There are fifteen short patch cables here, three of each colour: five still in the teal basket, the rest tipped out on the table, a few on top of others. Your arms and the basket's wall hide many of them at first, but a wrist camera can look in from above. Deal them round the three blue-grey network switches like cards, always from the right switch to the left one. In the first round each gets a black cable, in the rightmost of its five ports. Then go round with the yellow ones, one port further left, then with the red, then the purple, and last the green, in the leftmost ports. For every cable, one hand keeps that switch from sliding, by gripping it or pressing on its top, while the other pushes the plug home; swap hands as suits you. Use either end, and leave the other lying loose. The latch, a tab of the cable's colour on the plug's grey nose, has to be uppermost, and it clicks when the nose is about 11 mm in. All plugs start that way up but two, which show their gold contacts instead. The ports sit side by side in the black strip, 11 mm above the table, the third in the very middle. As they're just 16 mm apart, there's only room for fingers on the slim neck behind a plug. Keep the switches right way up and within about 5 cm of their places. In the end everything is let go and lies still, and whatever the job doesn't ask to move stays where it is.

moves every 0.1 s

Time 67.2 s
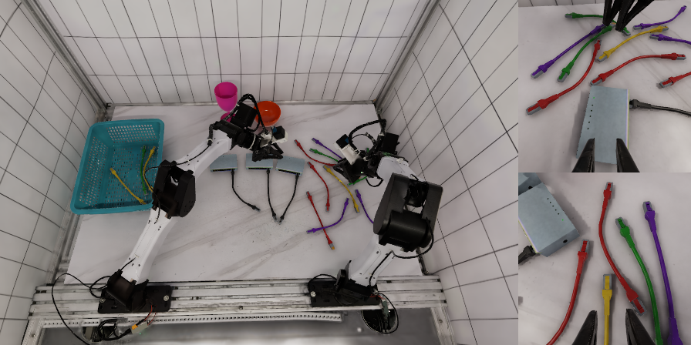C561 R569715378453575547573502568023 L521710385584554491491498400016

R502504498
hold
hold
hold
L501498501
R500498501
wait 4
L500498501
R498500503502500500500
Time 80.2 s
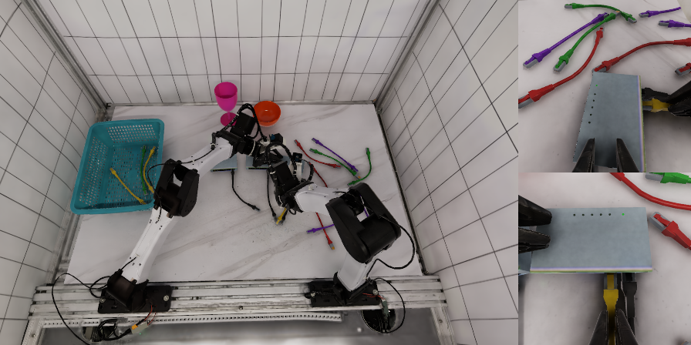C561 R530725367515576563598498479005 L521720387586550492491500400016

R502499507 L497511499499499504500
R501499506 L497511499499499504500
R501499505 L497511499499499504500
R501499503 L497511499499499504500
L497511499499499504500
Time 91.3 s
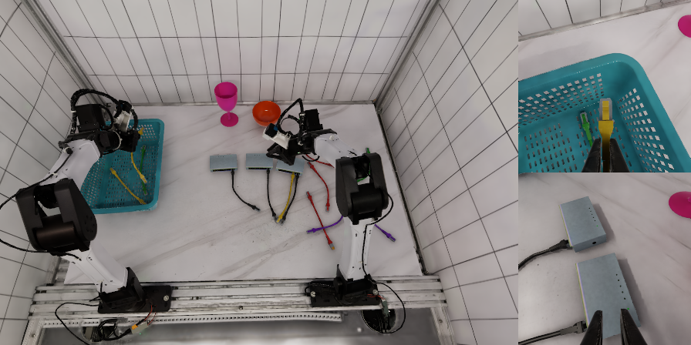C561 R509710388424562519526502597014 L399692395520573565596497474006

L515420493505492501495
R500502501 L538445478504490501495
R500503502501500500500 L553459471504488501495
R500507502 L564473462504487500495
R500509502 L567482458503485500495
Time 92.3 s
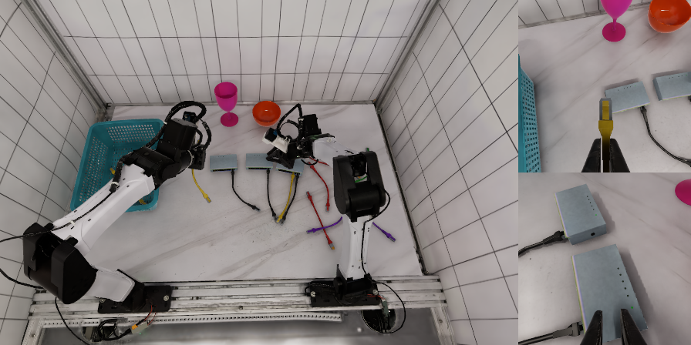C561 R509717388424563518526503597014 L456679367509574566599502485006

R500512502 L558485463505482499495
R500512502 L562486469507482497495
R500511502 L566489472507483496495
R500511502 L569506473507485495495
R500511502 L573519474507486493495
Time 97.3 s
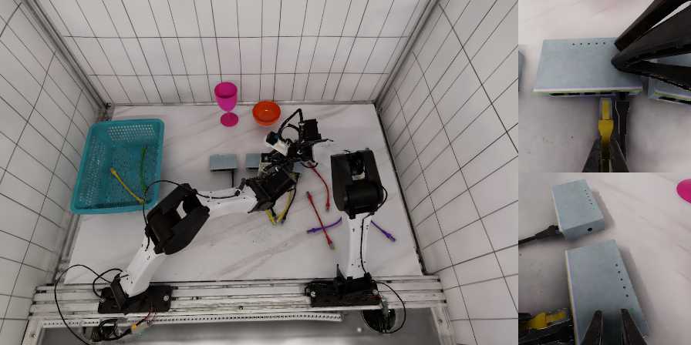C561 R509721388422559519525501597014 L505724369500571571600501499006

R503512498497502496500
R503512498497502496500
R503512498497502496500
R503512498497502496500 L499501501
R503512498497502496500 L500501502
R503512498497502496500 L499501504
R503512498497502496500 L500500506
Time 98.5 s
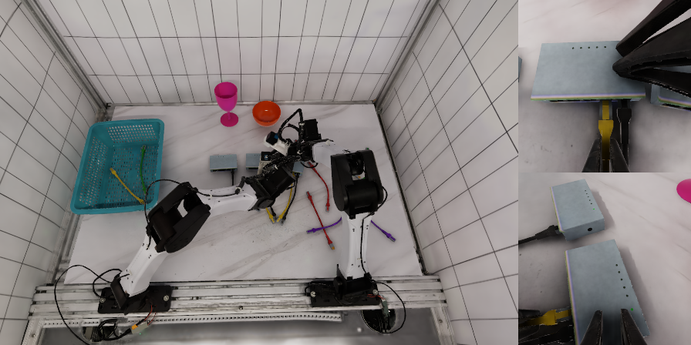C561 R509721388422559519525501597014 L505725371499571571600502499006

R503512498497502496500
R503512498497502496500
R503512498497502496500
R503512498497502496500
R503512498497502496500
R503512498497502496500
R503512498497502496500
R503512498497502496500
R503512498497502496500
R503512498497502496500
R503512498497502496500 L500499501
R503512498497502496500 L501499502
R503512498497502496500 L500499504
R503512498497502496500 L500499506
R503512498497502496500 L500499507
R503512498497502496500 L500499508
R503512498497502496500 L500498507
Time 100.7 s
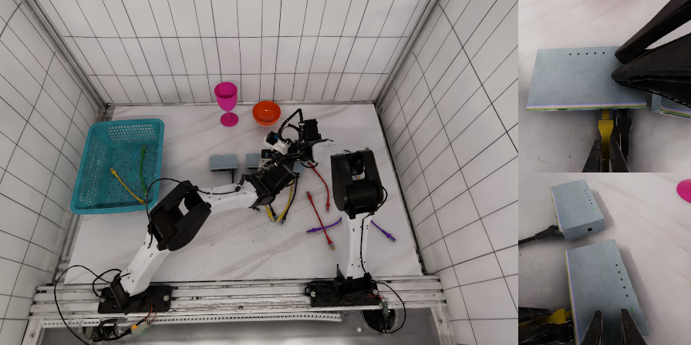C561 R509721389422559520525501597014 L505725373499571570600502499006

R503512498497502496500 L500498504
R503512498497502496500 L500499502
R503512498497502496500 L500498501
R503512498497502496500 L500498501
R503512498497502496500 L500498501
R503512498497502496500 L500498501
R503512498497502496500 L500498501
R503512498497502496500
R503512498497502496500
R503512498497502496500
R503512498497502496500
R503512498497502496500 L500499501501499499514
R503512498497502496500 L500499500501499499506
R503512498497502496500
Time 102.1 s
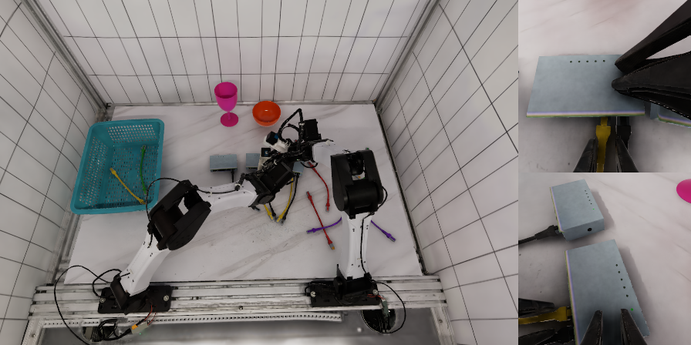C561 R509721389422559520525501597014 L505724375500570572600500500013

R503512498497502496500 L499501497
R503512498497502496500 L499497496499500500500
R503512498497502496500 L500490496500500499500
R503512496496502496500 L501473497502500497500
R504511494494502496500 L502456497504500494500
R504499492493502496500 L500440496504500494500
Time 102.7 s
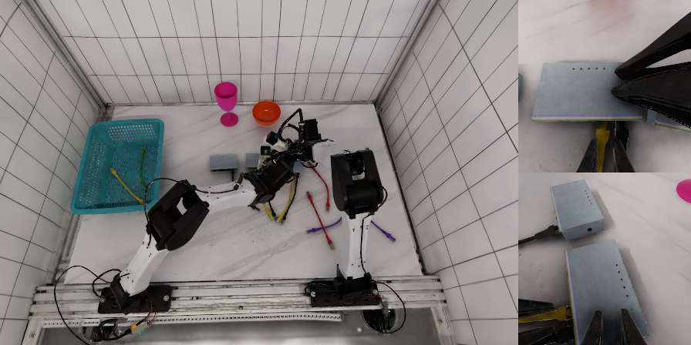C561 R509721389422559520525501597014 L505720376501568573600498500012

R503486491492502495500 L497429494503501495500
R502470496495502496500 L496423493
R500456499498501497500 L496420493
R499455501501501499500 L491423495500499499500
R497454503505500501500 L484428495501497498500
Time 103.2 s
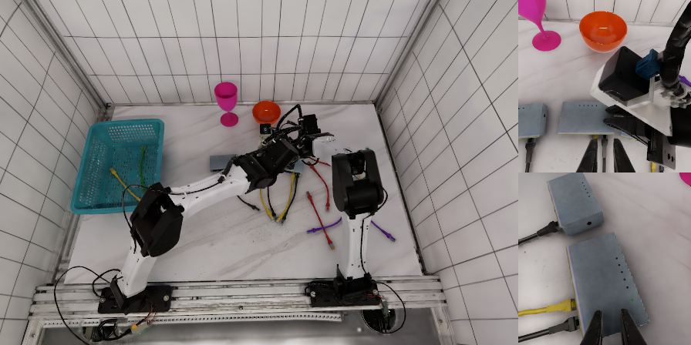C561 R510719388427566516527507596014 L507691377506563577600491500012

R495458503506499503500 L458451494500493499500
R494462503506499504500 L436470495498490501500
R494463504507499504500 L413486494497487503513
R494464504507499504500 L404495494496485504513
R494464504507499504500 L404498492496485503507
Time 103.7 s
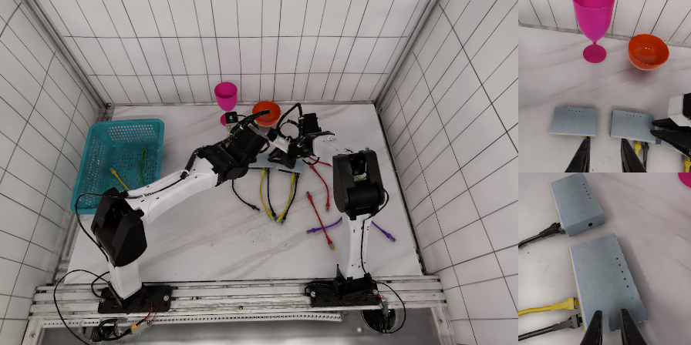C561 R511718388427566516528507596014 L480681377493564576599493515024

R494464504507499504500 L407498492496486502500
R494466504507499504500 L409498491496487502500
R494474503505499503500 L410498492496488501500
R495486501502499503500 L413499492496489501500
R496497499 L416500492495490501500
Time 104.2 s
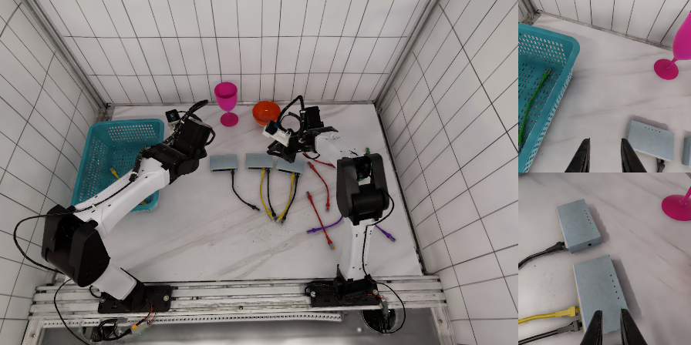C561 R509708389425563521527501596015 L440680376473566570592496539024

R498503498 L418501492495491501500
R500504498 L419502493495492500500
R500504499 L419503496497492499500
R500504499 L420502500500492499500
R501504499 L421514504502492499500
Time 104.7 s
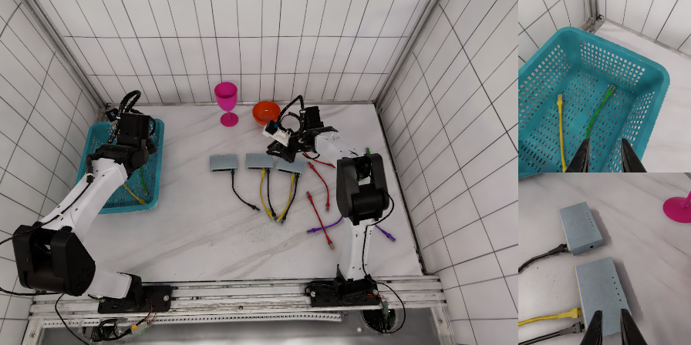C561 R509708389424562520527501596015 L401680375457567561581498559024

R501504499 L421525507504492499500
R501504499 L432547505503493499500
R501504499 L443565506502494499500
R501504499 L470576503498499499500
R501504499 L489574500497502498500
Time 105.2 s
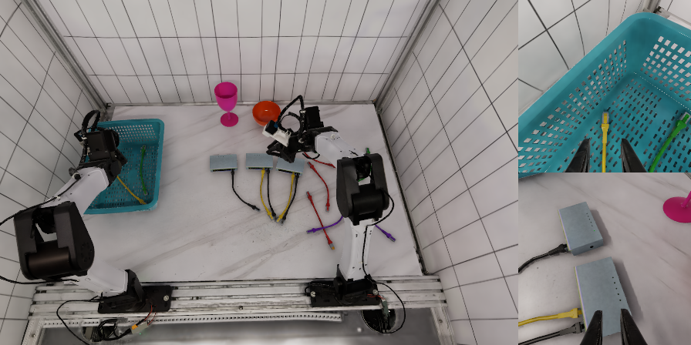C561 R509708389424562520527501596015 L373704372447569550570501572024

R501504499 L502550500499504498500
R501504499 L506531501500504498500
R500504499 L505513503501504498500
R500503500 L505507502501503498500
R500503500 L505507499500503498500
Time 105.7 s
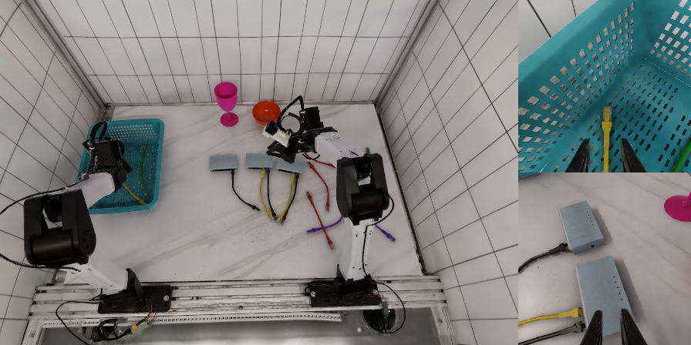C561 R509708389424562520527502596015 L373712373448569550571501571024

R500502501 L506508498499503498500
R500502501 L506509497498503497500
R500502501 L506510496498503497500
L505509496498503498500
L504507497
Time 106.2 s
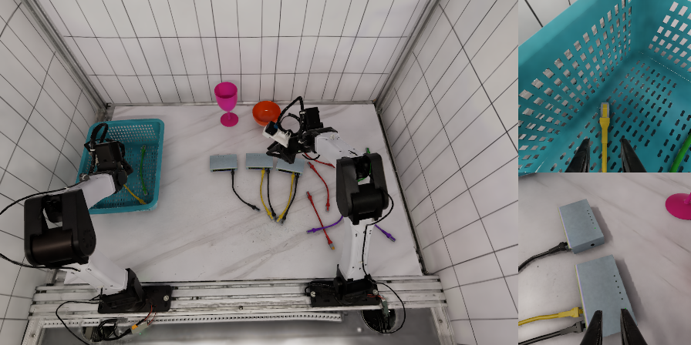C561 R509709389425563519527502596015 L374714372450570551572501569024

L502502499
hold
hold
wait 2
R492499502 L497500504501500500500
R484499504500501500500 L495501509502501500500
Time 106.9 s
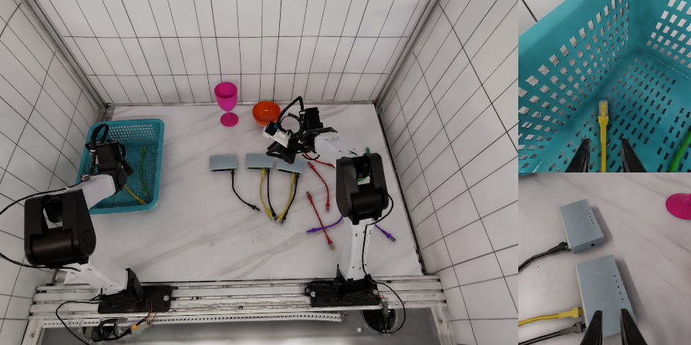C561 R508709388424563519527503596015 L374715372451570551573500569024

R460499503500500499500 L494509510503501501500
R440498503500499499500 L494515510503501501500
R427498501501497499500 L497520507
R426499501502496499500 L499524503501500500500
R447500503502498499500 L500521500500500500500
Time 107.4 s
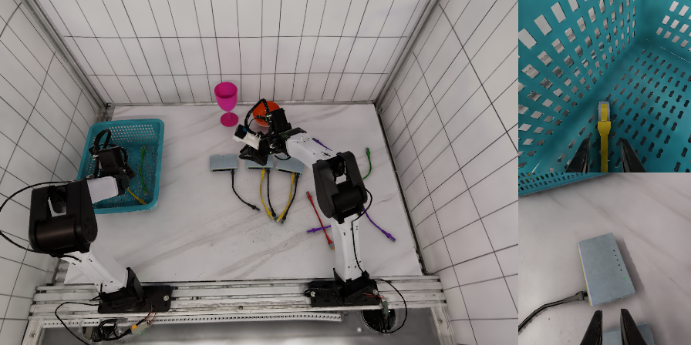C561 R482710385423563511517504598015 L373723373451571551573501568024

R467500506502500499500 L500515500500500500500
R487499507 L500507501
R498497510502503500500 L499502502
R501497508502503500500
R502497508502503500500
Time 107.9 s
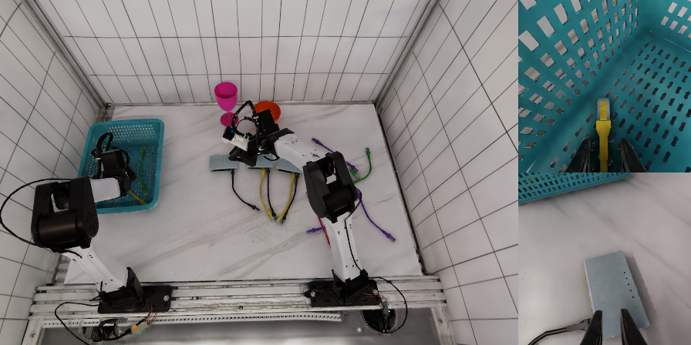C561 R476711385423563510516504599015 L373726373451570552573500568024

R501497508502502500500
R502498507502502499500
R501498507502502499500
R502498505
R501498503
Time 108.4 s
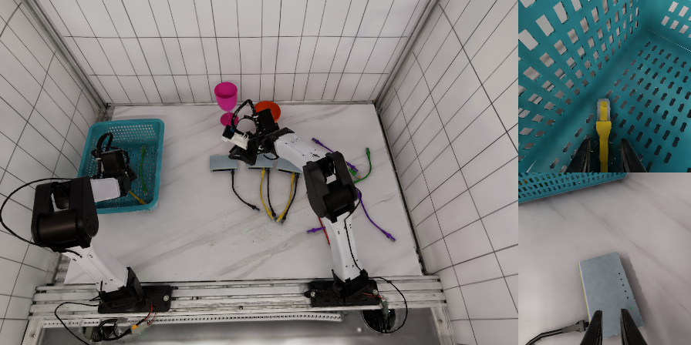C561 R476711386424564512517502598015 L372726373451570552573500568024

R501499502
hold
hold
hold
hold
hold
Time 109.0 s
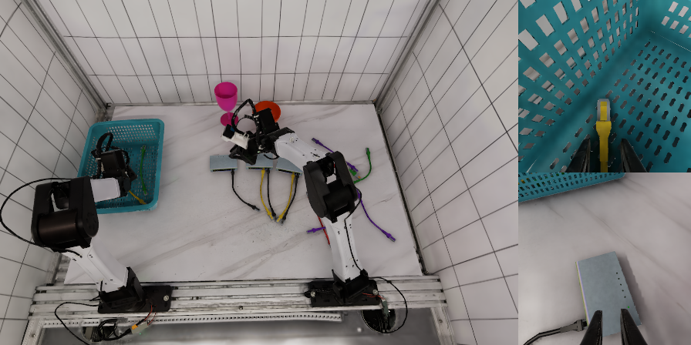C561 R476710386424564513518502598015 L372726373451570552573500568024

L501500499499500500476
L501500499499500500476
L501500499499500499492
L501500499499500500495
L501500499499500499495
L501501498498500499495
L502498493496500499495
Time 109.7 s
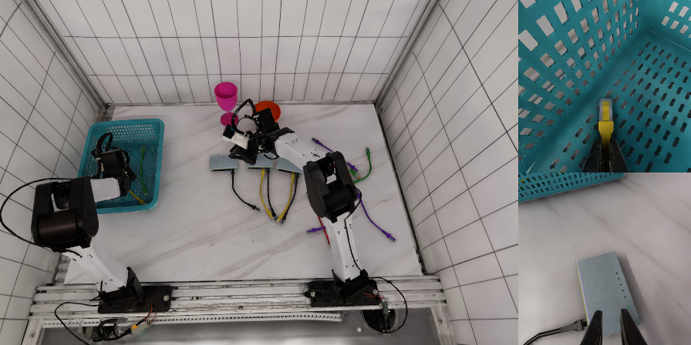C561 R476710386424564513518502598015 L372726373451570552573501568006

L503495489493500498495
L503475486492500498495
L503455487492500498495
L502433492496500499495
L500417498
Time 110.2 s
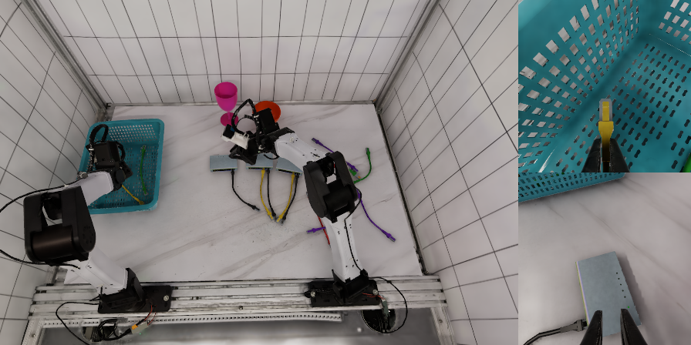C561 R476710386424564513518502598015 L373714371453575546573505568006

L500413498
L501417495
R499500500 L507423494500500500495
R499500501501500501500 L513427493502501500495
R499502502 L533444486503504501495
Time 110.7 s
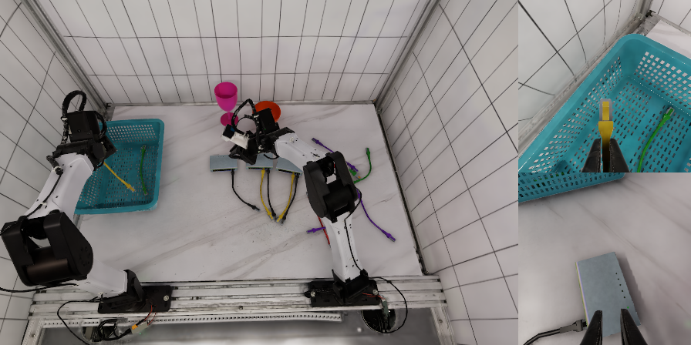C561 R476710387424563513518501598015 L374683372453573549574503567006

R499505502 L551457482505506501495
R499510501 L570474474504509501495
R500514499 L576485469503510501495
R500518498 L577494465502510501495
R501520497 L576495466502509501495
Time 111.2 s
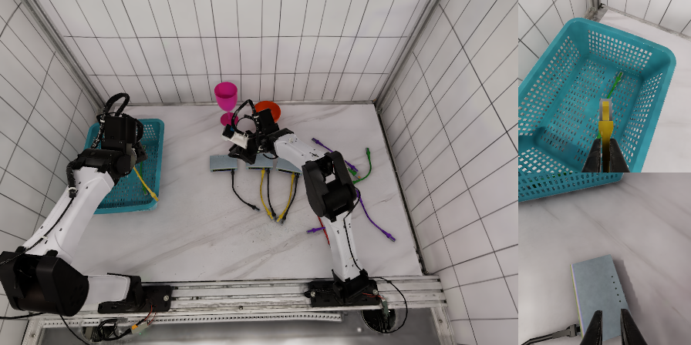C561 R475711388423562514518499598015 L406676365464573559587502550006

R501522496 L575494468503509501495
R501523496 L574493469504509500495
R501522496 L574493470504509500495
R502522496 L574491472505509499495
R502522495 L579495478507509497495
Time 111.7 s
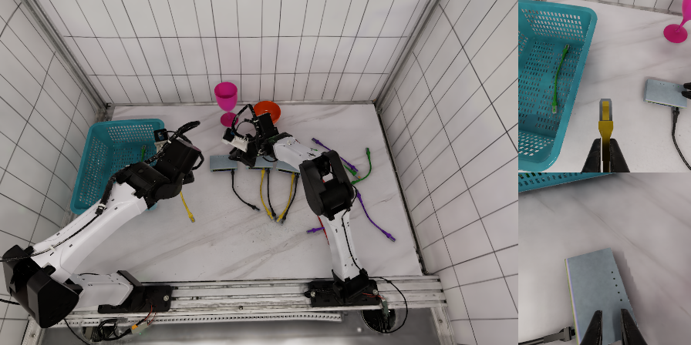C561 R475716388423562514518499598015 L443676353480573566596502527006

R502522495 L585500484509509494495
R502522495 L584521486509510493495
R502521495 L583536488509510492495
R502518495 L563551498508508493495
R502515494 L544562507507506495495
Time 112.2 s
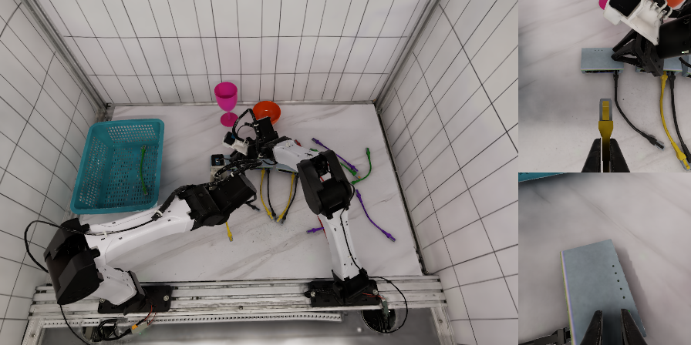C561 R475720388423562515518499598015 L474693345495572569600500507006

R502513494497500499500 L521559524506502496495
R503513494497500499500 L510550536506501496495
R503514493496500498500 L504539544506499496495
R503514493496500498500 L500533544505499497495
R503513493496500498500 L501524533504500498495
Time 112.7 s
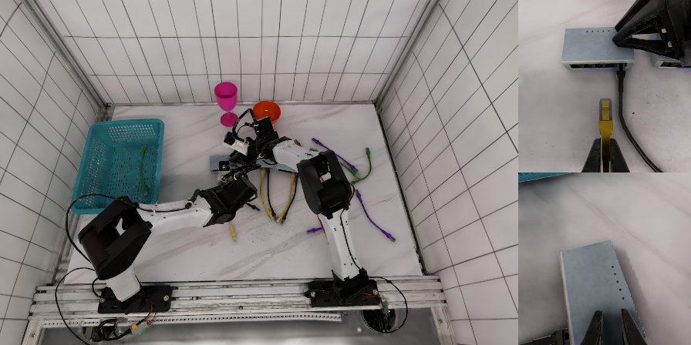C561 R475720388422561515518499598015 L473716356492572569600503509006

R503513494496500498500 L500518523503500499495
R503513494496500498500 L503507513503501498495
R503513494496500498500 L504501508503501498495
R503513494496500498500 L503498505503501498495
R503512494496500498500 L501498503
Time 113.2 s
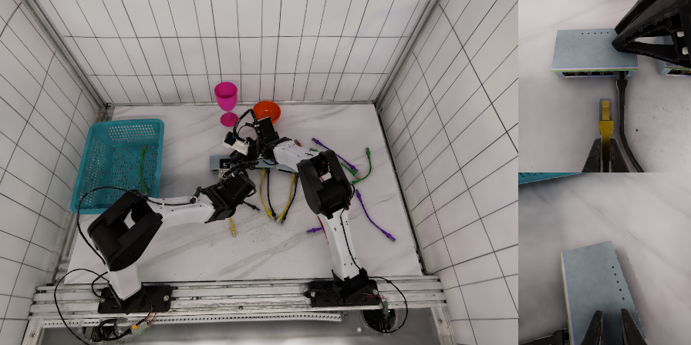C561 R475720388421560514517499598015 L474719360493571570600502508006

R503512495496501497500 L500499503
R503511496497501497500 L500499502
R504511497497501497500 L500498502
R504511497497501497500 L500498502
R504510496497501497500
